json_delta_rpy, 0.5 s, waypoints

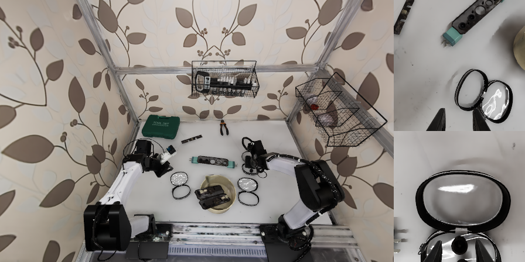R 351 -226 40, 47 -2 -88, -10 -99 -3, 33. L 271 226 149, 36 -48 -80, -80 -60 0, 28. Camera -145 48 887, 66 4 -75, 1 -100 -4

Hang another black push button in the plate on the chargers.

{"right": {"position": {"x": -7.2, "y": 0.4, "z": -19.0}, "rotation": {"roll": -0.7, "pitch": 3.1, "yaw": 0.4}, "grip": 0.36}, "left": {"position": {"x": 0.0, "y": 0.0, "z": 0.1}, "rotation": {"roll": 0.0, "pitch": -0.1, "yaw": 0.0}}}
